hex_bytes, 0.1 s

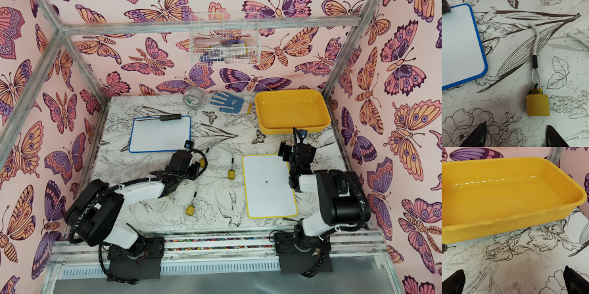R 310 885 536, 22 41 88, 97 -5 -22, 93. L -131 903 463, 22 68 70, 95 2 -31, 57. Camera 974, -1 86 51, 100 1 0

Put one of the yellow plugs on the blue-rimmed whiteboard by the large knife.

8008008008008008000007FD8308097F57F480D654
